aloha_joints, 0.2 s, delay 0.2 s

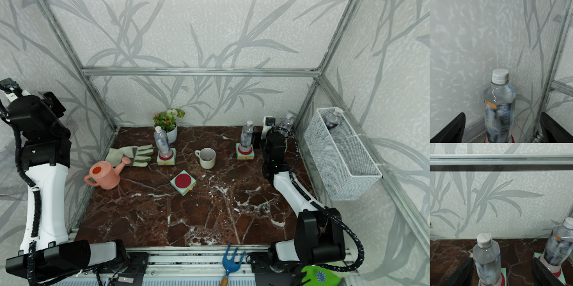R joints 7 81 54 19 7 1, 462 -268 285, 99 1 -15, 1 -100 0, 63. L joints 16 76 95 -14 -36 0, 340 499 527, 63 77 5, 77 -64 3, 84. Camera -114 -55 896, 63 -1 -77, 0 -100 1
[0.285, 1.331, 1.661, -0.250, -0.631, 0.007, 0.88, 0.120, 1.417, 0.939, 0.340, 0.120, 0.017, 0.66]

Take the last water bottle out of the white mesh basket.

[0.263, 1.308, 1.623, -0.297, -0.670, 0.010, 0.89, 0.022, 1.380, 1.376, -0.334, 0.376, 0.117, 0.66]
